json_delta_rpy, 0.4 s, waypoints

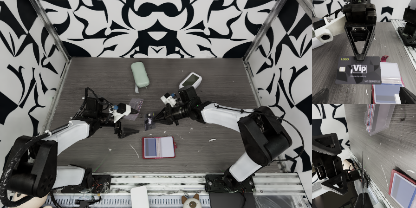R 250 11 125, -10 90 -43, -3 -44 -90, 0. L 235 99 139, 8 -96 -29, -99 -9 5, 90. Camera -93 18 839, 51 -1 -86, 0 -100 1

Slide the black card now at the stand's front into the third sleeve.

{"right": {"position": {"x": -1.7, "y": 0.6, "z": 20.8}, "rotation": {"roll": 3.2, "pitch": -2.3, "yaw": 1.2}}, "left": {"position": {"x": 7.3, "y": -0.5, "z": -0.3}, "rotation": {"roll": 0.2, "pitch": -1.2, "yaw": 1.1}, "grip": 1.00}}
